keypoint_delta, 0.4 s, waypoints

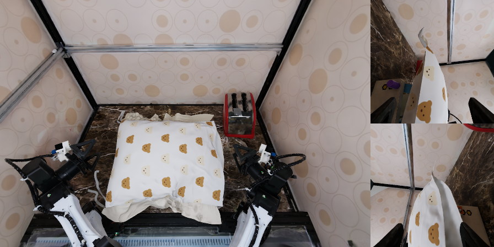R 213 617 370, -52 7 85, 18 98 3, 74. L -354 586 361, 53 6 85, 18 -98 -4, 95. Camera 866, 0 76 64, 100 0 0

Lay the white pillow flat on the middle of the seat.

R505498499511497508511506505 L489498501487496510487505505
